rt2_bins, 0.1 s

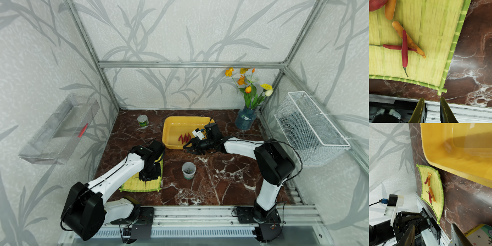R 303 40 129, 1 89 -45, -2 -45 -89, 43. L 154 217 97, 0 1 -100, 19 -98 -1, 18. Camera -128 59 868, 64 -1 -76, 0 -100 0

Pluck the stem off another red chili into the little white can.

0 120 130 128 134 130 128 137 126 135 124 128 128 129 205
